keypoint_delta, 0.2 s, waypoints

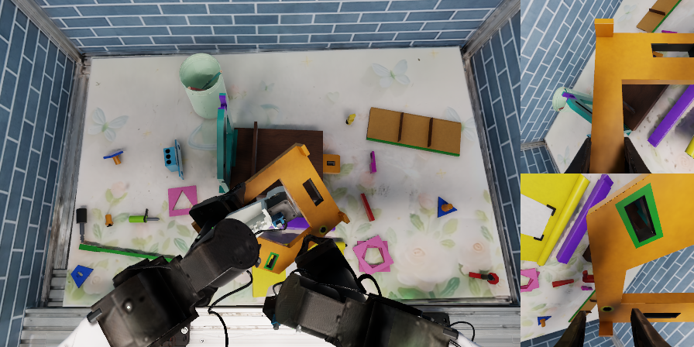R 85 590 20, -14 82 55, -53 -53 66, 41. L -36 535 105, 30 61 73, 52 54 -66, 28. Camera 868, -2 97 26, 100 2 0

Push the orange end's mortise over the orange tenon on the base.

R499505504501503498497498504 L500500500486485519515515482
